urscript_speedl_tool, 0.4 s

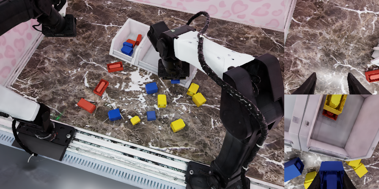R 127 627 378, 24 96 17, 97 -22 -10, 31. L -276 563 524, -1 92 40, 100 0 2, 51. Camera 714, 0 90 43, 100 -1 0

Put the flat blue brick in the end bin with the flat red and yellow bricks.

speedl(in_tool([0.096, 0.025, 0.018, -0.14, -0.04, 0.40]), a=5) # right
rq_move(255) # right
speedl(in_tool([0.000, 0.000, 0.000, 0.00, 0.00, 0.00]), a=5) # left
rq_move(111) # left
